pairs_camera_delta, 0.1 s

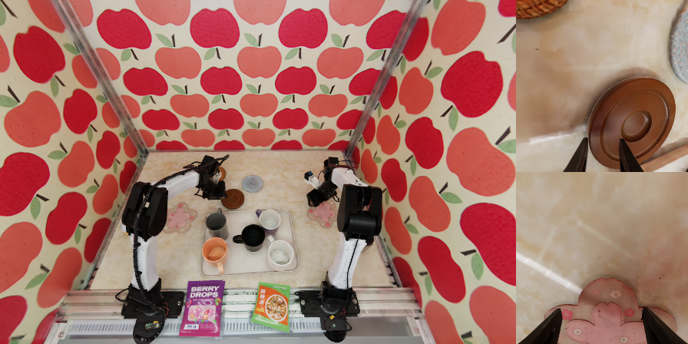R 267 131 980, -15 53 83, 83 -39 39, 77. L -165 115 993, 33 46 82, 94 -22 -26, 28. Camera 868, 1 -64 -77

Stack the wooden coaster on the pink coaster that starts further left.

R: position x=+2 y=-35 z=-32 rotation rx=+2.8 ry=+0.8 rz=-0.5 grip=+1 | L: position x=+3 y=+19 z=+14 rotation rx=-2.4 ry=-0.7 rz=+0.6 grip=-7
